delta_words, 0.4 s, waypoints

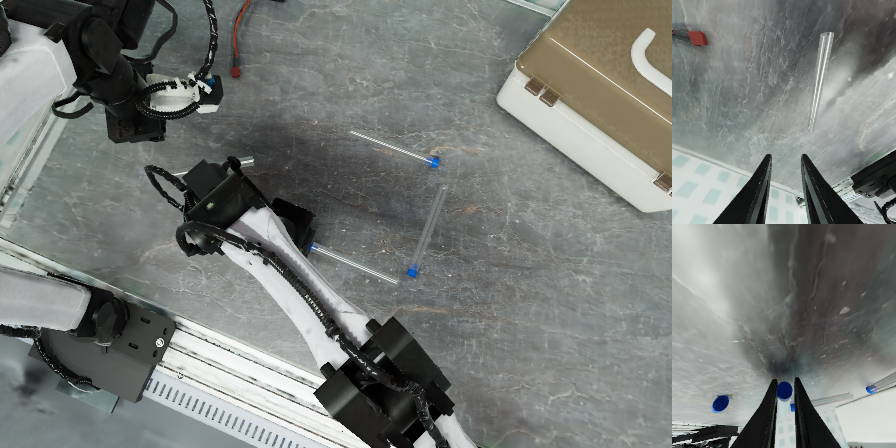R -49 732 92, 34 94 3, 38 -17 91, 14. L -263 652 255, -1 100 -1, 19 -1 -98, 33. Camera 751, 0 99 17, 100 0 0

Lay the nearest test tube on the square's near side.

R down 3 near 1 tipaway 0 open 17 L right 0 tipaway 0 open 1
